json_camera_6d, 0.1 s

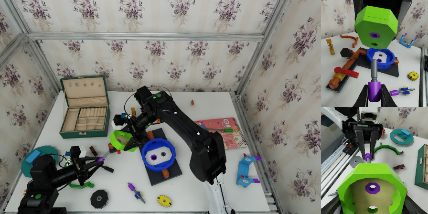R -147 128 735, -73 65 19, -44 -67 59, 77. L -239 211 731, 82 -27 50, 56 52 -64, 17. Camera 867, 2 -65 -76
{"right": {"position": [-0.147, 0.128, 0.735], "rotation": [-0.515, -0.352, -0.781, -0.444, -0.670, 0.595], "gripper": 0.077}, "left": {"position": [-0.239, 0.211, 0.731], "rotation": [0.087, -0.811, -0.578, 0.565, 0.518, -0.642], "gripper": 0.017}}

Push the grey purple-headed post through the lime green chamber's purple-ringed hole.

{"right": {"position": [-0.149, 0.129, 0.727], "rotation": [-0.477, -0.381, -0.792, -0.468, -0.653, 0.596], "gripper": 0.036}, "left": {"position": [-0.230, 0.183, 0.719], "rotation": [0.059, -0.708, -0.704, 0.530, 0.620, -0.579], "gripper": 0.000}}
